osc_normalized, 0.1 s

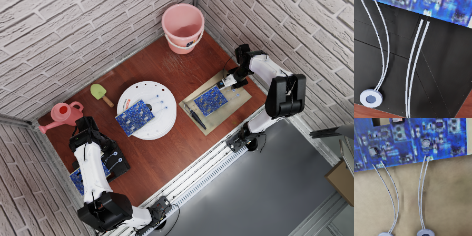R 255 -435 52, 2 9 -100, 97 -24 0, 35. L 378 260 99, -1 7 -100, 96 27 1, 16. Camera 145 41 918, 17 -14 -98, -63 -78 0

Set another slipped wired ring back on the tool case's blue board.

[0.000, 0.000, 0.000, 0.000, 0.000, 0.000, 0.21, -0.001, 0.002, -0.019, 0.000, 0.000, 0.000, 0.76]
